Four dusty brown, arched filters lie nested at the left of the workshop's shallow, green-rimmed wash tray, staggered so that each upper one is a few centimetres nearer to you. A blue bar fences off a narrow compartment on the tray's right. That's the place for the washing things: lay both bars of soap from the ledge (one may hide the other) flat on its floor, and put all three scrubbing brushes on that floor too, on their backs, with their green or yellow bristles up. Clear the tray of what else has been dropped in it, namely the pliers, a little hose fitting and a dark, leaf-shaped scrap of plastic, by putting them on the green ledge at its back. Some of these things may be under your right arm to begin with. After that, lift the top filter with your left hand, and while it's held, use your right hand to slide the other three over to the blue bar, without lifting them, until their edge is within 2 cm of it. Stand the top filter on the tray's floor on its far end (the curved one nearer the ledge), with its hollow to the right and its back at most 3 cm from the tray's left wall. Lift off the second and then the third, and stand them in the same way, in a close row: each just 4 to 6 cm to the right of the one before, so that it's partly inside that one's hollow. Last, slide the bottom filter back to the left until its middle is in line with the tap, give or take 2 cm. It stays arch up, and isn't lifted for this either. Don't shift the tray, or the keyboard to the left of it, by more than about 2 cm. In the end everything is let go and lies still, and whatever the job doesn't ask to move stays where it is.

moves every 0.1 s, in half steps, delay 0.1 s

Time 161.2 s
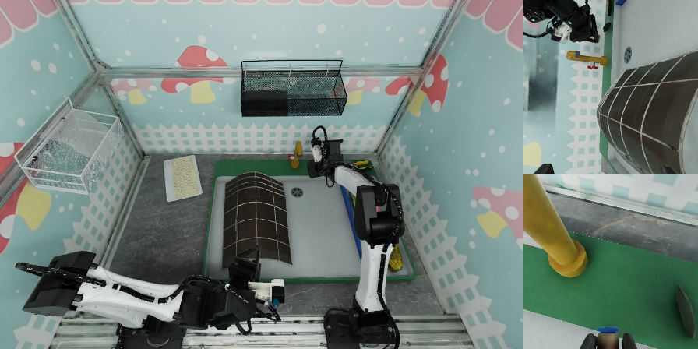C550 R558696426480570568596501527018 L500672317548525584499596472064

R512524536500498500500 L500492492528514514500
R508532527 L500492490528514514500
R504530530 L496500491524512515500
R505532521 L496504493521510514500
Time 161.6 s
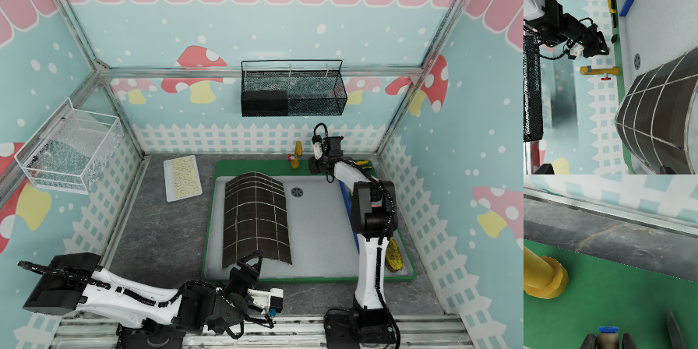C550 R559700430480571567596501527018 L501672315553519583489598485064

R503528516 L497502495517508511500
R503520516506498501500 L497504495514508509500
R501520516509498502500 L497508495512506510500
R501522514507498503500 L499510494510506510500
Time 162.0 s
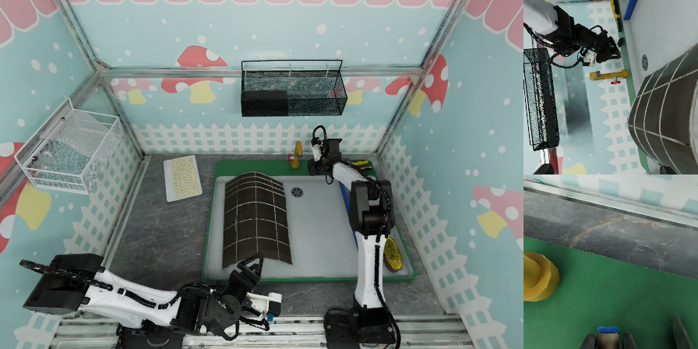C550 R560703431481572567596501527018 L501672314555515582484598493064

R502528510 L499512494510506508500
R502534508 L497514495510508508500
R503534505 L497516495508506508500
R504526507 L497512495505506505500
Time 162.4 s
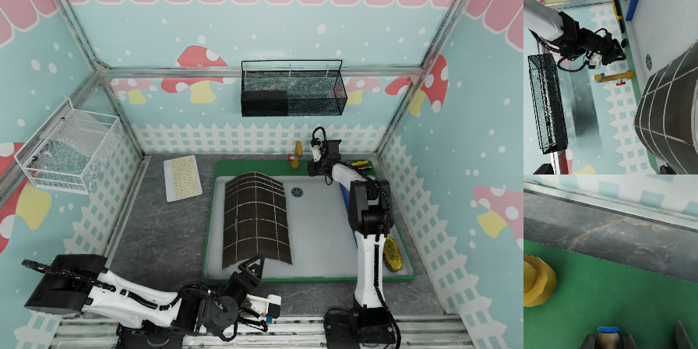C550 R559705431480571567596501527018 L501672314556514582481598497064

R504520507 L499510496
R504514507 L497510497
R502512508 L497512497
R502514508 L495512497
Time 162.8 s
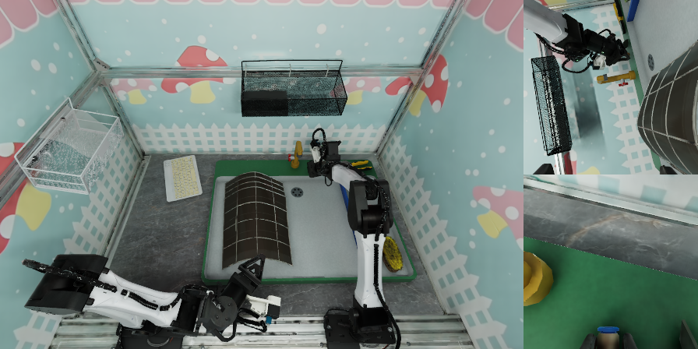C550 R560706431480571567596501527018 L501672314557513581480598499064

R501514506 L497512497
R503514503 L500506498
R502510502
hold
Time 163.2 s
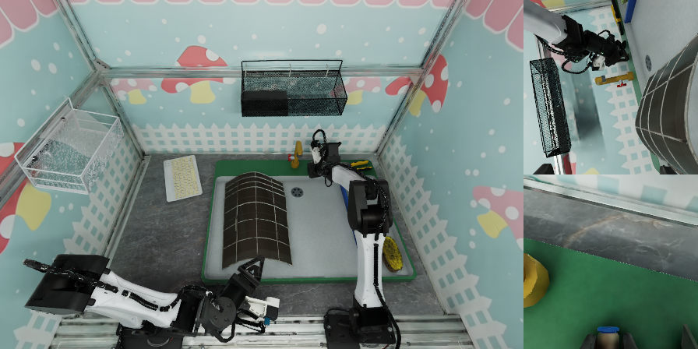C550 R560708432479570568596502527018 L501673313558513581479598499064

hold
hold
hold
hold
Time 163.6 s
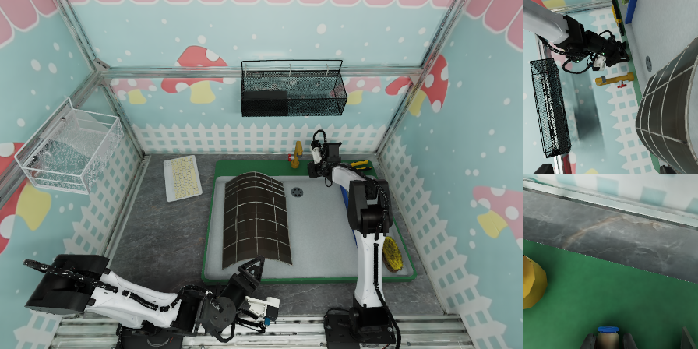C550 R560708432479570568596502527018 L501673313558513580479598499064

R500502498500500498515 L498500500500500502494
R500502498500500498515 L498500500500500500494
R500502498500500498511 L498502500500500502488
L498500500500500500488
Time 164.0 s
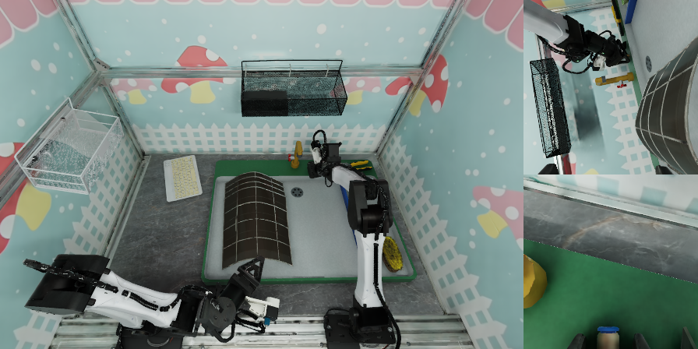C550 R560708432479570568596502528031 L501673313558513580479598499057

L500500500500500500491
hold
hold
hold
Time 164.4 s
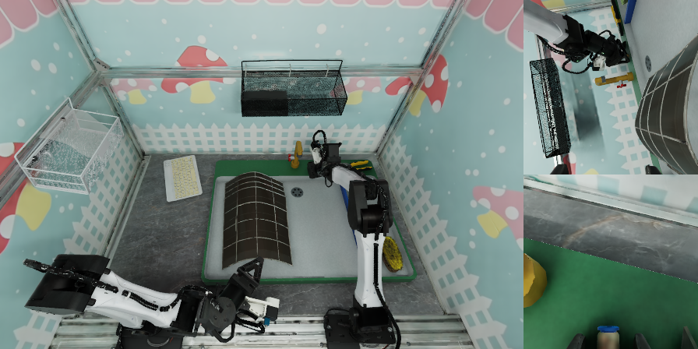C550 R560708432479570568596501528031 L501674313558513580479598499046

hold
R503468495 L501516504
R504440491 L502534508
R503416487 L502544510
R503394469502494500500 L505548511
R502376454506488501500 L507540513498500492500
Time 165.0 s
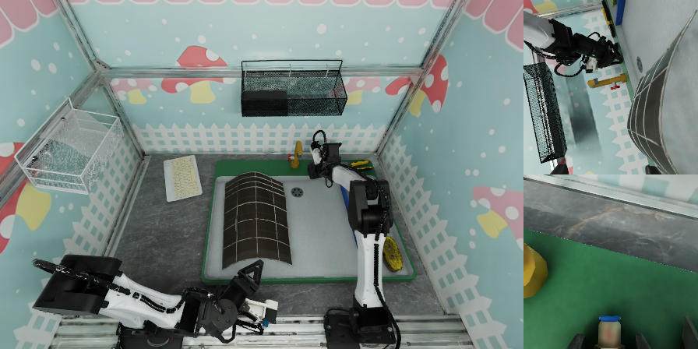C550 R560708430480573566596502528031 L501680314558515580475597500046

R502376453509484502500 L509530512497500488500
R502396436507478503500 L509526514497500488500
R502420424503474503500 L511522514497500486500
R499442412498472502500 L509524514499498488500
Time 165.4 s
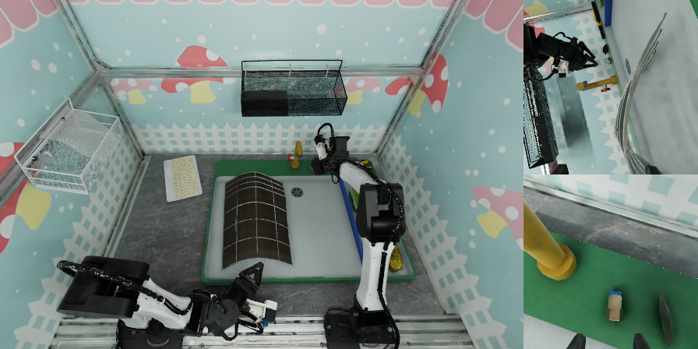C550 R561694423476570567594500534031 L501689315558516580474597499046

R495438411499470504500 L512514520499500488500
R491428412503468503500 L514500526499500488500
R492424414505468503500 L517490529499500488500
R491424410505468503500 L519490529500500490500
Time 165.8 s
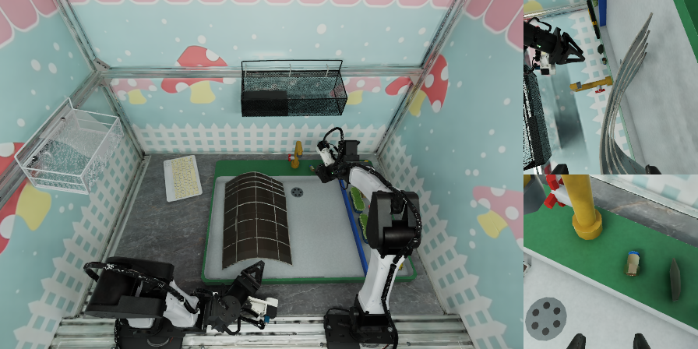C550 R562688409467572561588500547031 L502693319557515580476597499046

R493430410503468503500 L522494528501502494500
R491438410501468504500 L524492525501502494500
R491452430499474506500 L523488520500502492500
R488458437499478506500 L522490516501502494500
